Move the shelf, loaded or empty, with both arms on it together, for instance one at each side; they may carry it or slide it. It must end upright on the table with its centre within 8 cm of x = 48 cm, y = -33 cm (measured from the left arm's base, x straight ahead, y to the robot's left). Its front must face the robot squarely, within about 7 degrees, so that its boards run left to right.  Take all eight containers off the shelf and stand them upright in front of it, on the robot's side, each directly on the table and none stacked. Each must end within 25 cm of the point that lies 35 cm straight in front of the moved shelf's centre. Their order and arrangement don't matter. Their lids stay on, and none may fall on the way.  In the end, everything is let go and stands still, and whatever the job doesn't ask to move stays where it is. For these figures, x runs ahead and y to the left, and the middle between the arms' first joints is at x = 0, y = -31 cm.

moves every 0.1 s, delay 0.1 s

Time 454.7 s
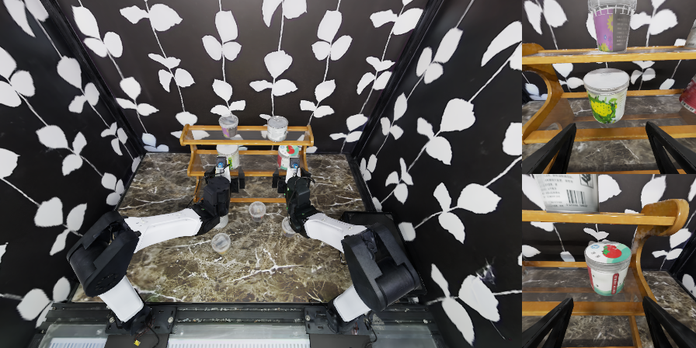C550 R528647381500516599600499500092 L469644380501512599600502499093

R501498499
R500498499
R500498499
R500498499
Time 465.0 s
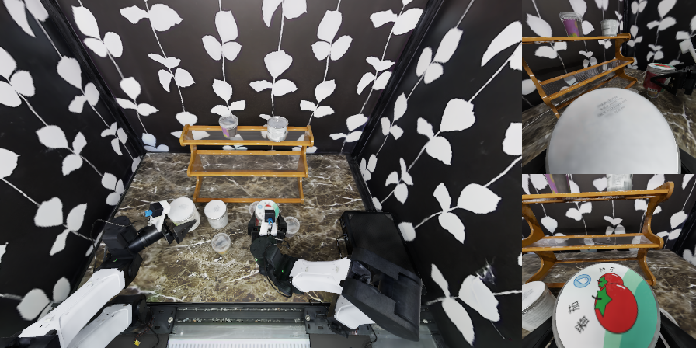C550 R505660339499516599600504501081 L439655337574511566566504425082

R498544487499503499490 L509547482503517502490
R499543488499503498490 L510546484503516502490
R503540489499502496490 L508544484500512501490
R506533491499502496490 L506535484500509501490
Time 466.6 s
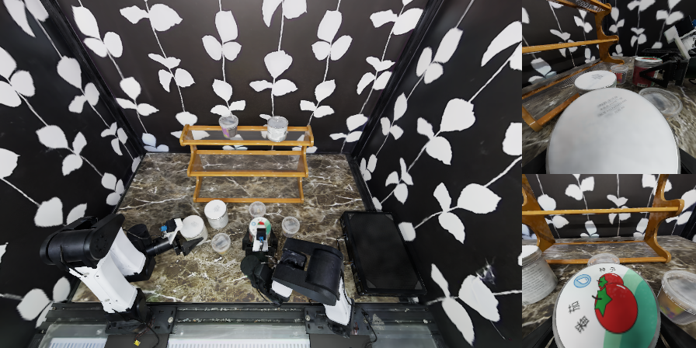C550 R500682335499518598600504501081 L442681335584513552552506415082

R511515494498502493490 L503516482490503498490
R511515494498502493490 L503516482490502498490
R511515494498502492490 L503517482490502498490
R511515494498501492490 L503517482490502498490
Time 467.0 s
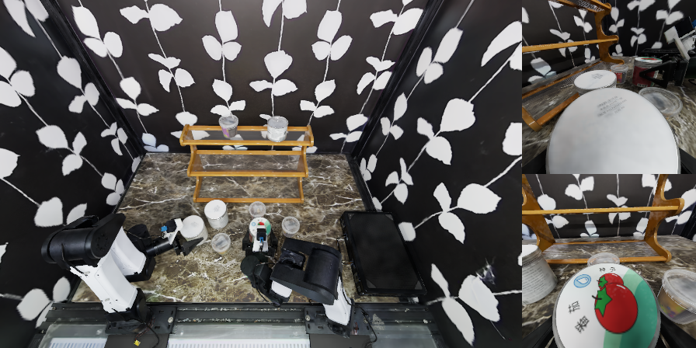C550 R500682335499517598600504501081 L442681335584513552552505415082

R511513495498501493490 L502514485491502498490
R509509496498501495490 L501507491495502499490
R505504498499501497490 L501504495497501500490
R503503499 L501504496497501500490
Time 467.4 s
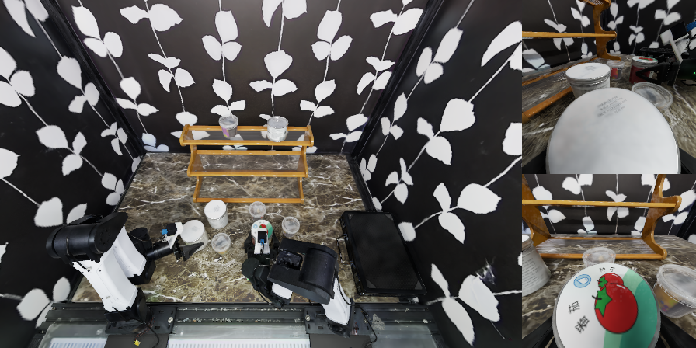C550 R502685334501518598600500499081 L442684331585515550551500414082

R502503499 L501504496497501500490
R502503499 L501504497497500500490
R502503499 L501504497497500500490
R501503499 L501504497497500500490
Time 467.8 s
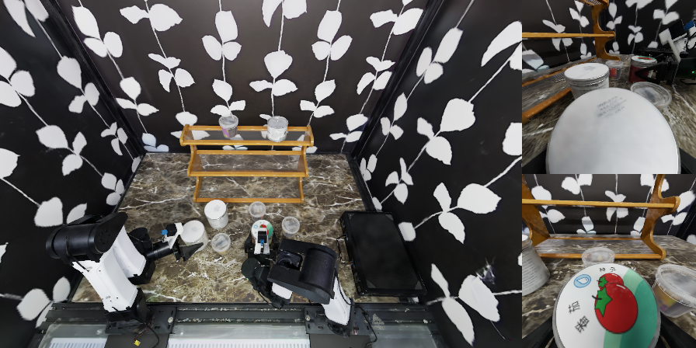C550 R502685334501518598600499499081 L442684331585515550550501413082

R501503499 L500504498497500500490
R501503499 L500504498497500499490
R501503500 L500504498497500499490
R501503500 L500503498497500499490
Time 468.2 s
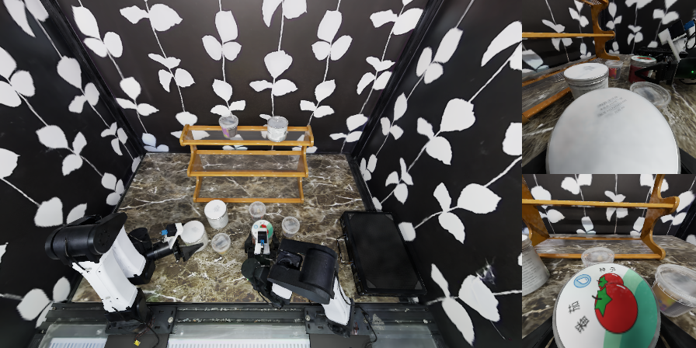C550 R502685334501518598600499499081 L442684331586515549550501413082

R501503500 L500503499
R501503500 L500503499
R501503500 L500503499
R501502500 L500503499
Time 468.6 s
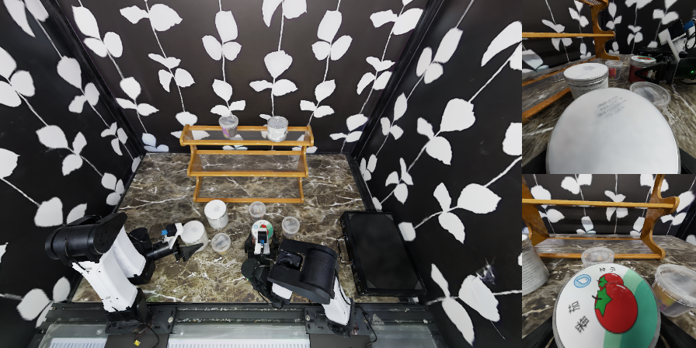C550 R502685334501518598600499499081 L442684331586515549550501413082

R500502500 L500503499
L500502499
L500502499
L500502500
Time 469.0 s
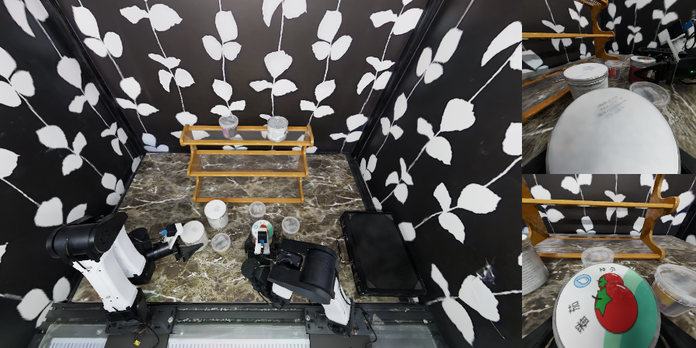C550 R502685334501518598600499499081 L442684331586515549550501413082

hold
L500502499
L500502500
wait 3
R500501500499499500514 L500502500498499500514
R500501500500499500513 L500502500498499500513
R499500500500499500510 L500500500500499500510
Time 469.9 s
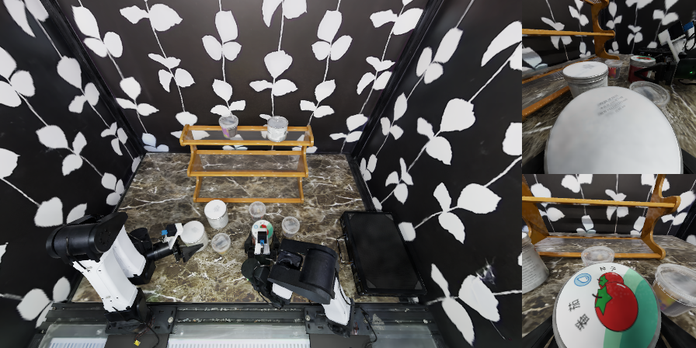C550 R503687333501522598600494501092 L442687329586518548550491414092

R495492502503501505500 L499491506508500502500
R495490503503501506500 L498488508511500503500
R495490503503502506500 L498488508511500503500
R498490500503502505500 L497488504511501502500
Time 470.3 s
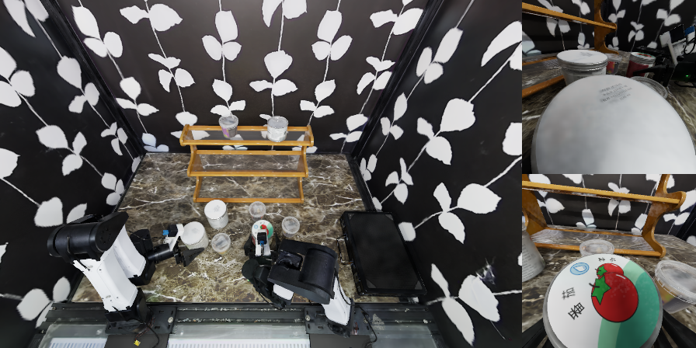C550 R503688333500522598600494501092 L442688329586519548550489414093

R500491496503503504500 L496490499510502501500
R504492487503504502500 L490492492507503499500
R504492479503503501500 L485493485504504497500
R505492474501501499500 L483493477500504495500
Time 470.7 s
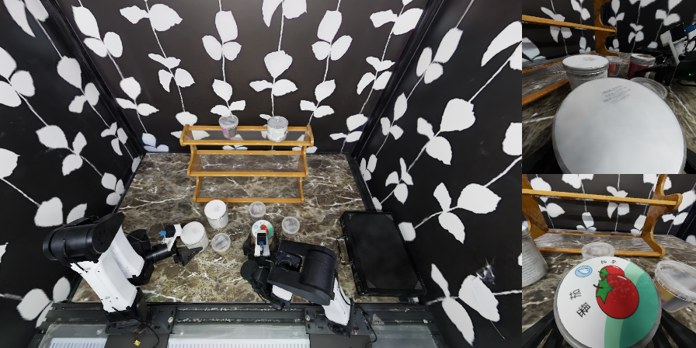C550 R501686330500520598600496501092 L439686329585517550551493414093

R507492473500500497500 L486493471496505493500
R509484480495497495500 L489480472494505493500
R509478485491494492500 L492467475493505494500
R510465496488491493500 L492451491495502497500
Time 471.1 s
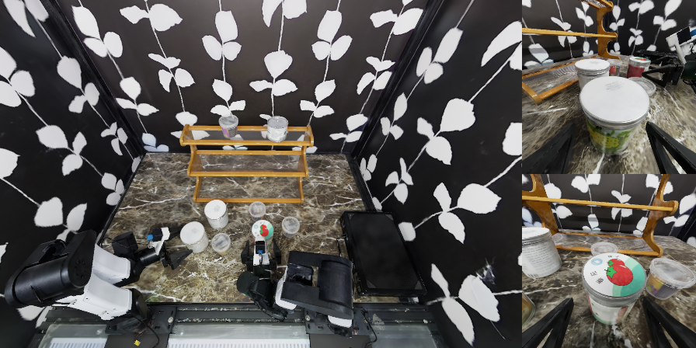C550 R501680324496522598600496505092 L432681325585515550551495414093

R509462502485487492500 L489440503496498500500
R510464514485487491500 L497434517497491499500
R509466524487489491500 L505441528496484498500
R507474526488489490500 L512463533491481496500
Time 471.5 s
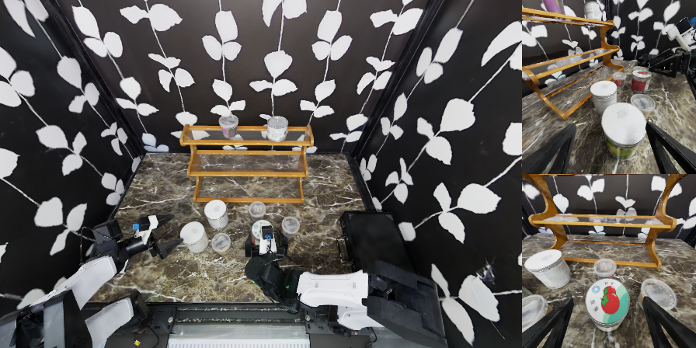C550 R504662329488530595599502512092 L431660329582516555555504417093

R505480524490489490500 L510472539491479496500
R504485519491490492500 L505477539493479497500
R504478523492491494500 L505467544498477500496
R506469529493491496500 L508458550501477502500
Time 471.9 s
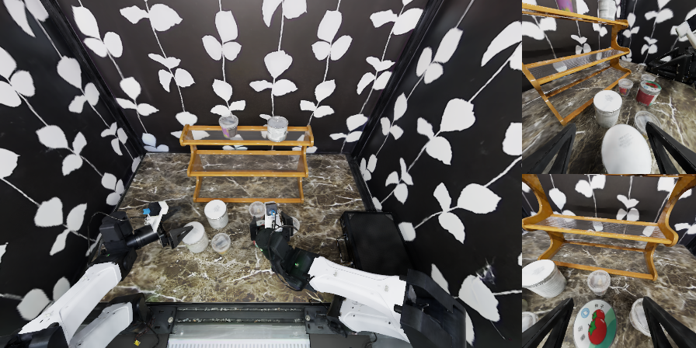C550 R507655338485539591598497517092 L437656337574522563566494425092

R508460534493492498500 L511452553502476503500
R509457534493491499500 L510453555501474502500
R507460532493490498500 L509456554499473502500
R507466532491490497500 L508459552498473502500
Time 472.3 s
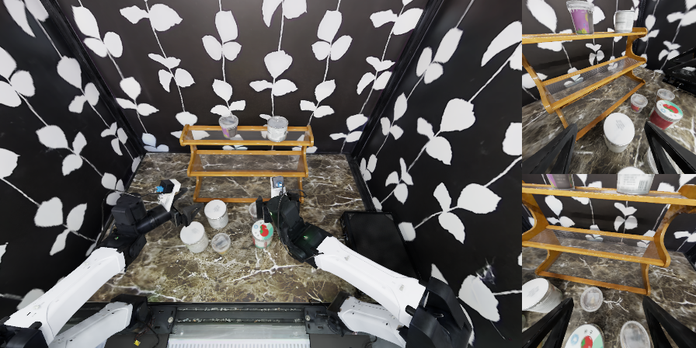C550 R511641351484542589598499518092 L445644350564523573575498434089

R507470531490490496500 L509459551498474502495
R507470531490490496500 L510459549499476501495
R508467531492491497500 L512458548499480501500
R509467531492492497500 L514458547500484500500
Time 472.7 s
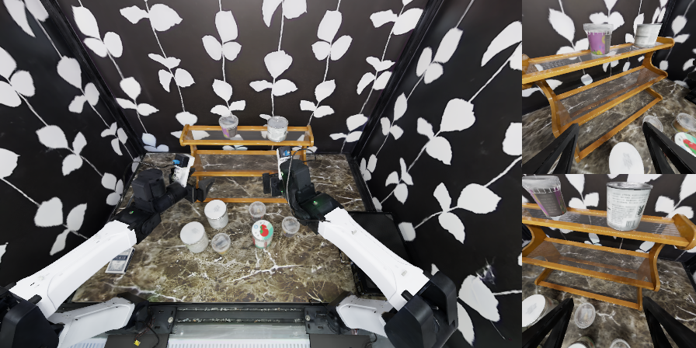C550 R516628365481547586598500522092 L453632364549527583586499449085

R509467531493493497500 L514457547500489500500
R510466531494494498500 L516457546501492499500
R507472529495495498500 L514463542502495499500
R505477526496496499500 L514468537502496499500
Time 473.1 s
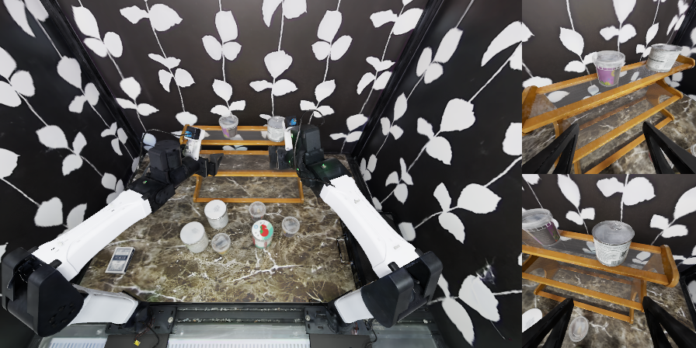C550 R520613381479550584597500524092 L460618382541527587590500457085

R501490517497496499500 L510481526501497499500
R499499509497496499500 L507488517
R498503504498497499500 L505493511
R498500505 L505491510503499498500
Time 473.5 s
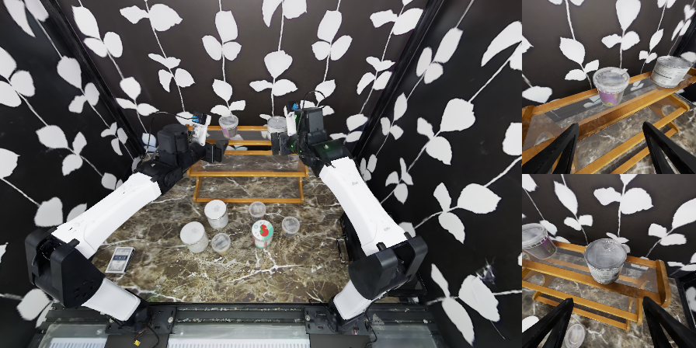C550 R521611386478552583597500525092 L462615388540528587591500458085

R498496505 L504489509504499498500
R499495505 L504488509504499498500
R499495505 L505486510504499498500
R500496504 L504485509505499498500
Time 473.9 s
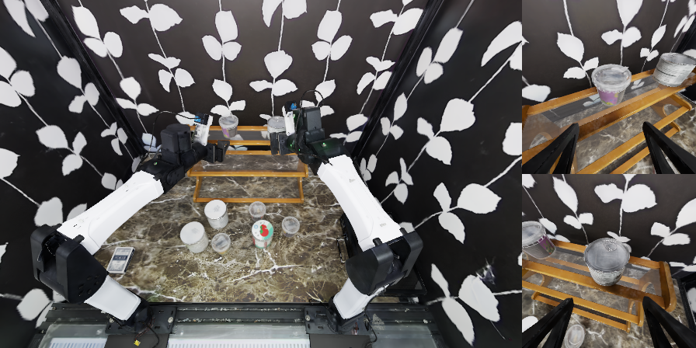C550 R520612387478552582597499526092 L463617390540529587591500459085

R500496503 L503486507504499498500
R501496501 L502487505504499498500
R500495501 L502487505504499498500
R501495501 L502487504504499498500
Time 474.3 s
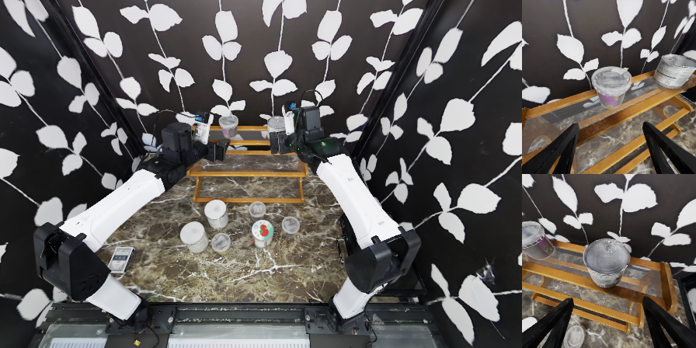C550 R520612388478552582597499526092 L463616390540529587591500459085

R501495501 L502487504504499498500
R501495500 L502488504504499498500
R500497500 L502491503503499498500
L501494502502499498500
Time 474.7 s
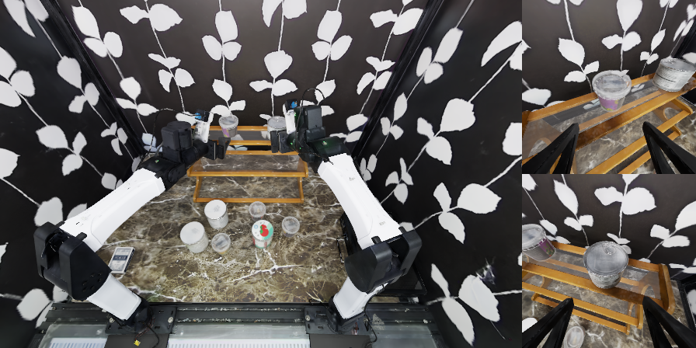C550 R520611388477552583596500527092 L463614391540527588591500459085

L500496501
L500498501
hold
hold
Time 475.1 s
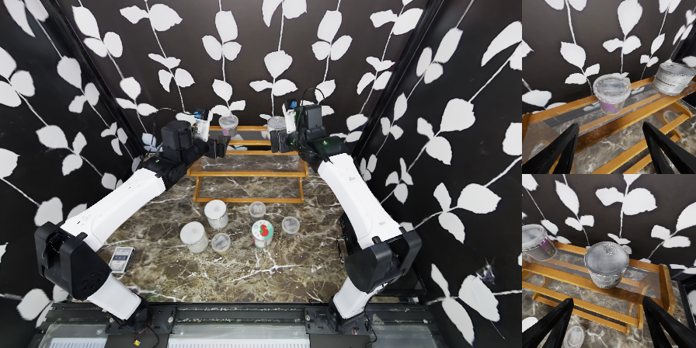C550 R520611388477552582596500527092 L463613391539525589592499460085

hold
hold
R499501503 L502501503
R497502506 L504502506
R495504514 L508503512
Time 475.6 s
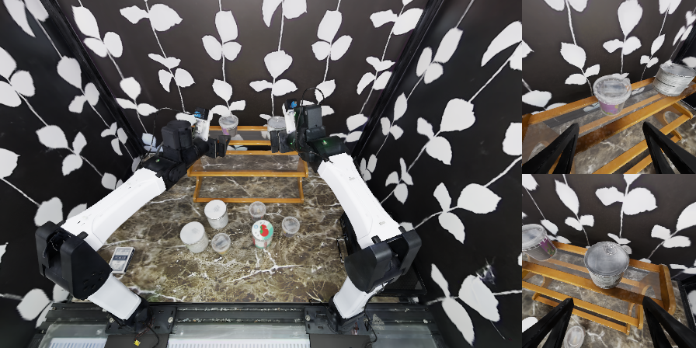C550 R520611388477552582596500527092 L464613392539525589592499460085

R493506519 L511505517
R492507523 L513507521
R492508524 L512508522
R492506523 L511509521
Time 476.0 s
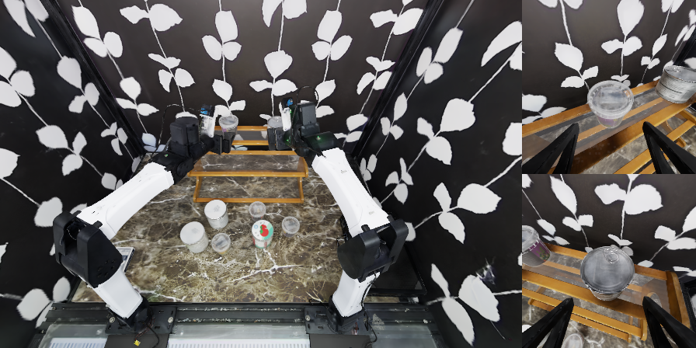C550 R517614396477553582596499527092 L468615399539525588591499459085

R494504520 L508507518
R495502515 L506505513
R496501513 L505504511
R497500511 L504503510
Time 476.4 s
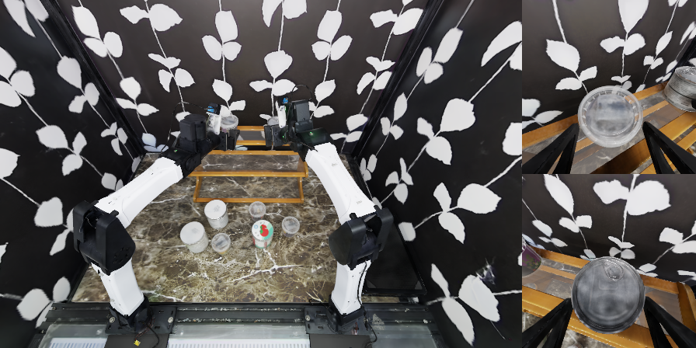C550 R515615402477552582596499527092 L471617404539525589591499460085

R497501510 L504503509
R498503509 L504505508
R498504507 L503506506
R498504507 L503507506
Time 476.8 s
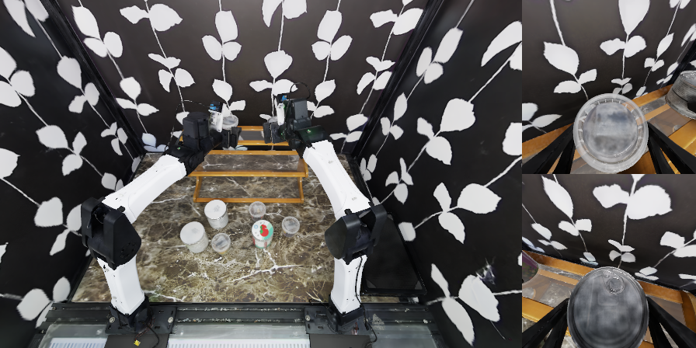C550 R515615404477551583596499527092 L472617407539524589592499460085

R497504507 L503507507
R498503505 L502506505
R499503503 L501507502
R500503501 L500507500
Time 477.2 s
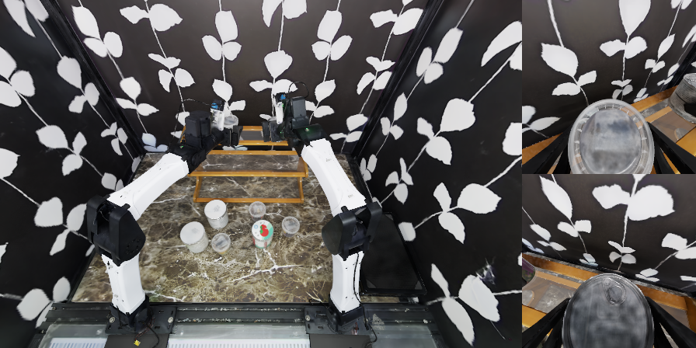C550 R514616407477551583596500527092 L473617409539523589592499460085

L500507499
L500507499
R499503500 L500507499
R499503500 L500507499
R499502500 L500506499
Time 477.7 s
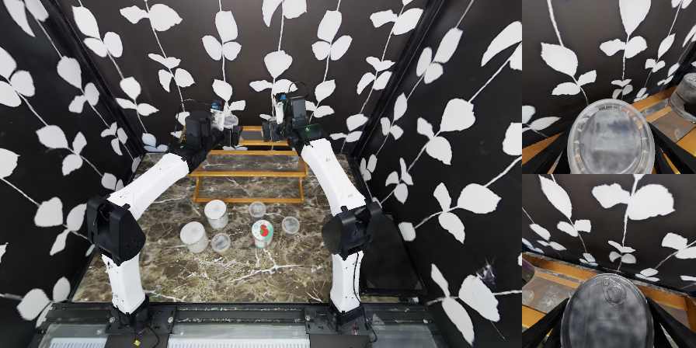C550 R514616407477551583596500527092 L473617409539523589592499460085

R499502500 L500505500
R499502500 L500504500
L500503500
hold
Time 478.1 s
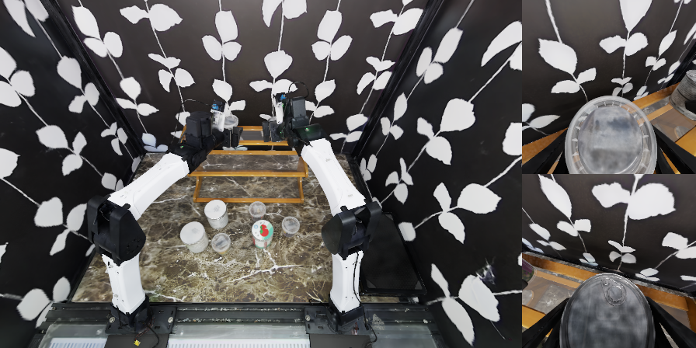C550 R514616407477552583596500527092 L473618409539525589592499460085

hold
hold
R500501500500500500467 L500501500501500500460
R500501500500500500467 L500500500501500500460
R500501500500500500483 L500501500500500500477
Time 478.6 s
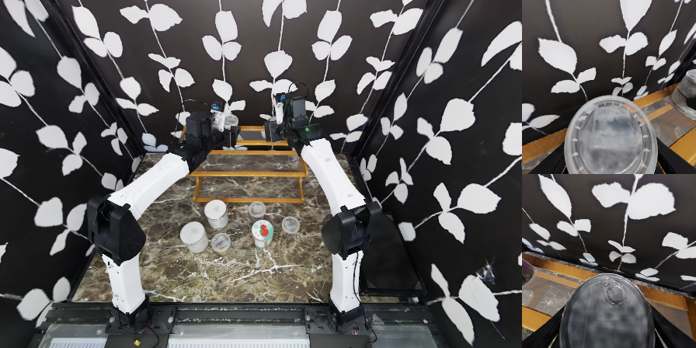C550 R514616407477552583596500527074 L473618409539525589592499460058

R500501500500500500487 L500501500500500500486
R500501500500500500487 L500501500500500500486
R500501500500500500487 L500501500500500500486
R500497498499500500490 L499496499
R501494496497500499490 L499492498499500501490
R501486497499500500490 L499483498
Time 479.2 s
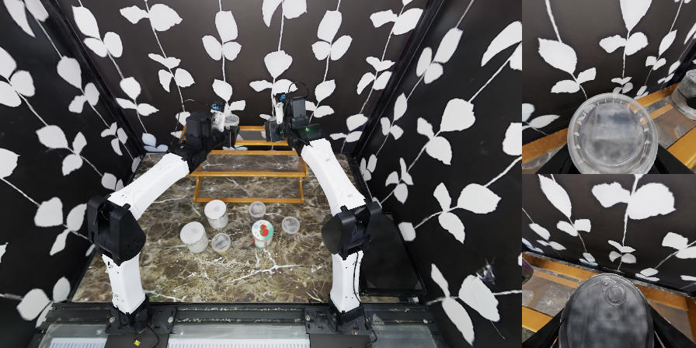C550 R514616407477552582596499527074 L473618409539525588592499460058

R500478498 L499475498501500500490
R500479498 L499477499
R500481498503500501490 L500484499
R501489496 L499491499
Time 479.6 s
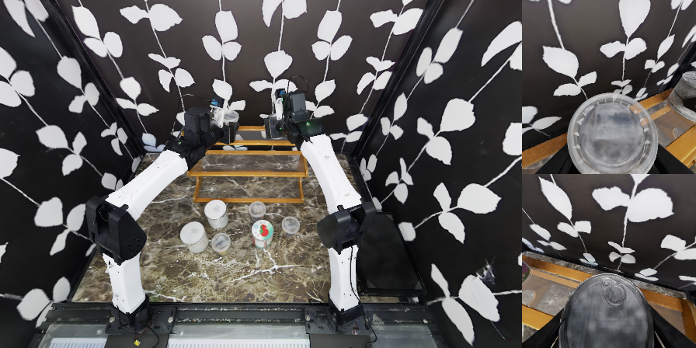C550 R514613407477553582596499527074 L473614409539525589592499460058

R501491497 L500491499
R501489497 L500489499
R501487497503500501490 L500489499
R501487497503500501490 L500489500
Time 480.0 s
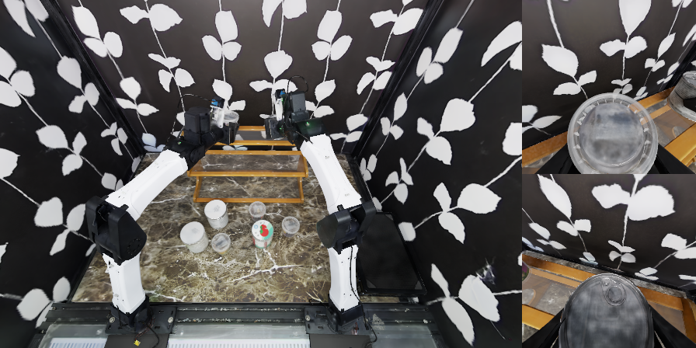C550 R514614407478554581596499527074 L473614409539526588592499460058

R501487497 L500493500
R500488497 L499497500
R501488498
R501488498
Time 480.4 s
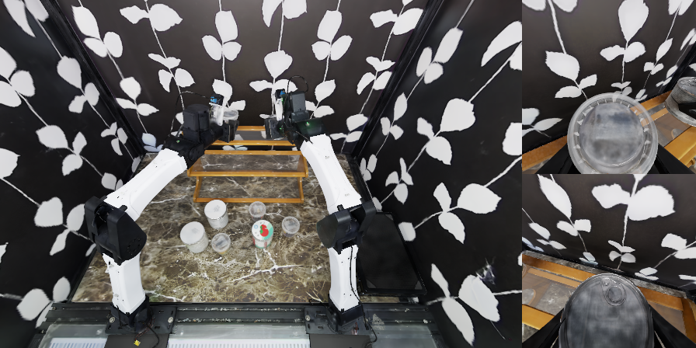C550 R514614407478554581596499527074 L473612409539524589592499460058

R501488498
R500489498
R500491499
R500494500
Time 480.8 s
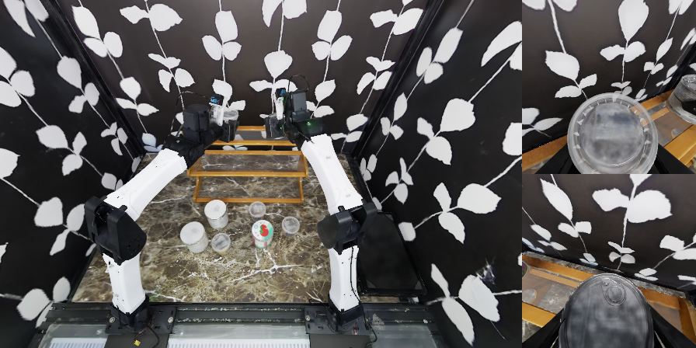C550 R514612406477553582596499527074 L473612409539524589592499460058

R500498500
hold
hold
hold
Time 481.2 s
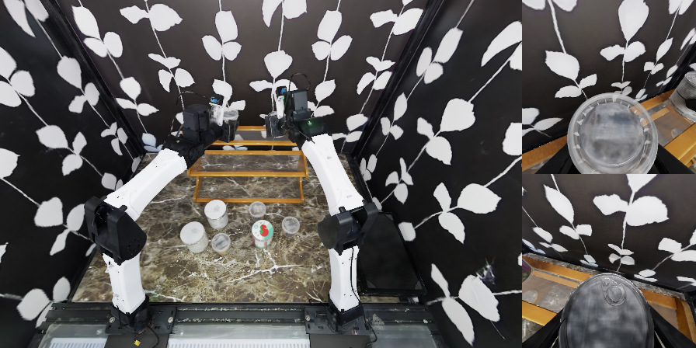C550 R514610406477552582596500527074 L473612409539524589592499460058

R500502501
R500502501
R500502501
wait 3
R501499496 L497499496
R503497492501501501490 L495496491
R506495477 L490494477501496500490
R508491466501502501490 L486486463502494499490
R507487472502502501490 L486473466505494498490
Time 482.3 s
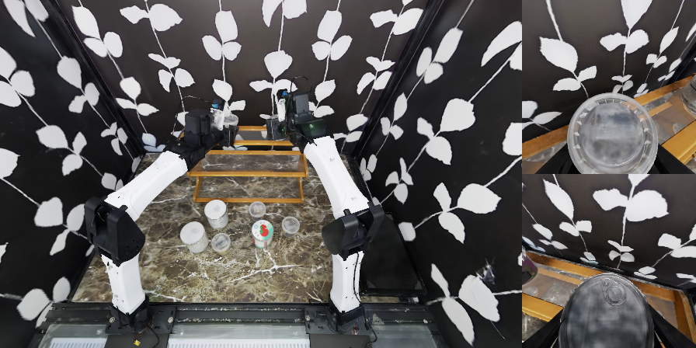C550 R516612400478554581596499527074 L470618405536530588592500462058

R504487472504503502490 L492471462506492497490
R501497470502503501490 L496478461506489496490
R500510463499504500490 L497490455504487497490
R500512463499504500490 L499492455505488496490
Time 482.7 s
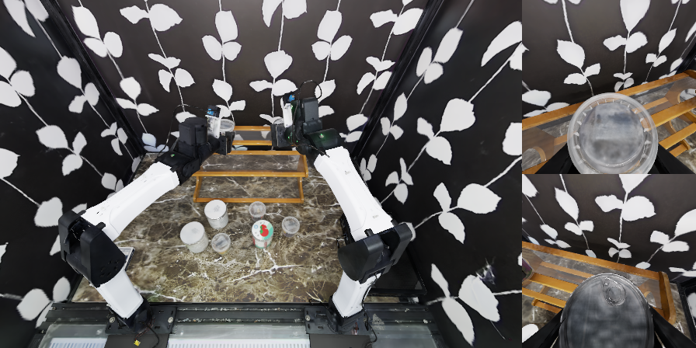C550 R518608390478551583597499526074 L470616394531528591594502467058

R502511465500505501490 L497490457506488495490
R503512466501505501490 L496489458507488494490
R502509479501505501490 L495486471507490494490
R502516481501505501490 L496492473506492494490
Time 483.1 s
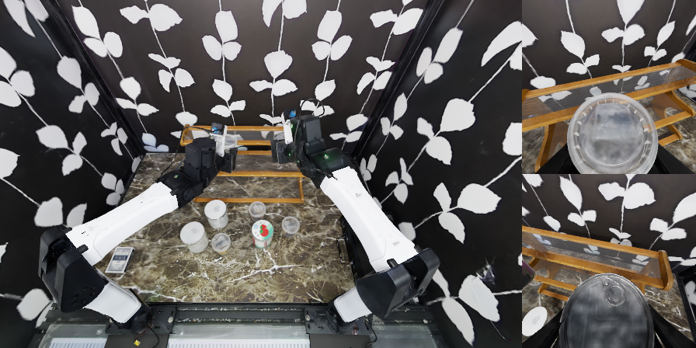C550 R519612375479552583597499524074 L473619378524528593597503474058

R502522481501506501490 L496499473506494494490
R503532474499506501490 L498509467505495494490
R502522482500505501490 L500502474505497494490
R503518483501505501490 L500500476505497494490
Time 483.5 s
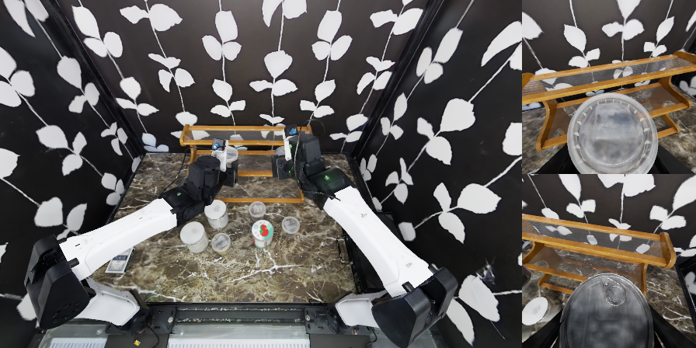C550 R519620366481553583597500522074 L474627369522527594597504476058

R504520482502506501490 L498501476505496493490
R504529474500506500490 L498509469505496494490
R503524480500505500490 L499504475504497494490
R504523482500506500490 L499505476504496494490
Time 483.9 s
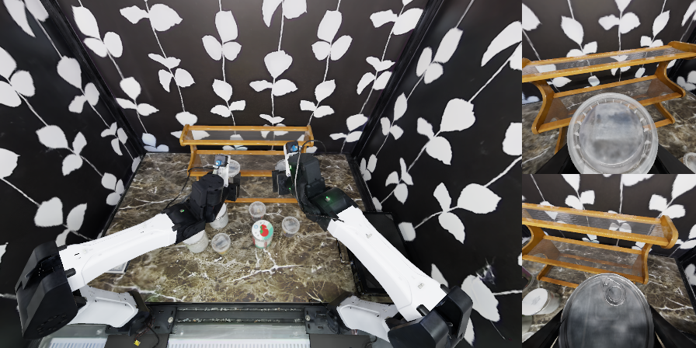C550 R520627357483552584598500520074 L475634360522527594597504476058

R506524481501507501490 L498506476505496493490
R506531474500507500490 L499513469504496493490
R505525480499506500490 L498507476504496494490
R506523481500507500490 L498506478504496493490
